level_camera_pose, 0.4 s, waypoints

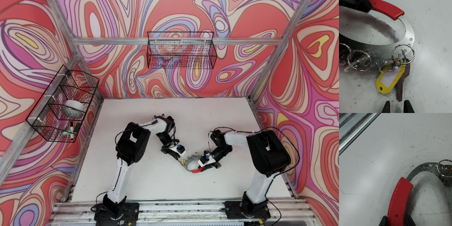R 169 845 307, -66 64 -40, -51 1 86, 18. L 42 852 376, 51 71 -49, -69 -1 -72, 15. Camera 880, 0 77 63, 100 0 0
R542711327434564460449501586018 L511713344551571451431499428015

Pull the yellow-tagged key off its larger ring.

R542711327434564460449501586000 L510714343550570450431498428015
